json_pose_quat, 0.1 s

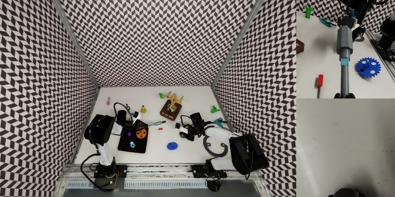R 227 -180 21, 15 43 -89, 94 -33 0, 22. L 260 84 103, -7 -100 -6, -95 5 32, 9. Camera -120 56 881, 63 1 -78, 0 -100 -2
{"right": {"position": [0.227, -0.180, 0.021], "rotation": [0.135, -0.795, -0.561, -0.188], "gripper": 0.022}, "left": {"position": [0.260, 0.084, 0.103], "rotation": [0.569, 0.577, -0.446, 0.380], "gripper": 0.009}}

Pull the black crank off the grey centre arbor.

{"right": {"position": [0.228, -0.180, 0.020], "rotation": [0.135, -0.794, -0.562, -0.188], "gripper": 0.037}, "left": {"rotation": [0.569, 0.576, -0.446, 0.380], "gripper": 0.000}}
